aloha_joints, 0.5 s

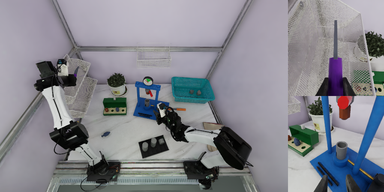R joints 43 84 32 37 10 3, 327 -36 158, 81 52 -26, 54 -84 0, 29. L joints 32 102 122 -59 23 16, 431 492 365, 81 5 -59, 7 -100 2, 20. Camera -117 57 869, 63 -1 -77, -1 -100 0
[0.558, 1.785, 2.124, -1.022, 0.394, 0.282, 0.21, 0.753, 1.459, 0.553, 0.647, 0.175, 0.046, 0.32]

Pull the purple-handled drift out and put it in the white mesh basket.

[0.562, 1.855, 2.203, -1.109, 0.356, 0.323, 0.00, 0.753, 1.459, 0.553, 0.647, 0.175, 0.046, 0.31]
